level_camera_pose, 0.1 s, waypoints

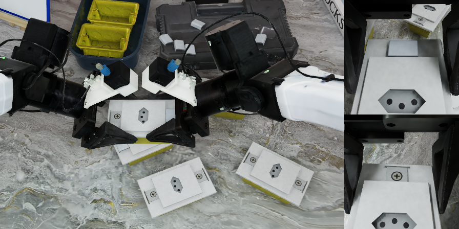R -26 599 377, -86 51 -2, -1 2 100, 77. L -69 605 377, 84 54 1, 1 1 -100, 77. Camera 746, 1 84 54, 100 -1 0
R493650344414551498499502600077 L483651344584554501501501400077

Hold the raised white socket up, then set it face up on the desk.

R494650345414552499499501600036 L483651344584554501501501400037
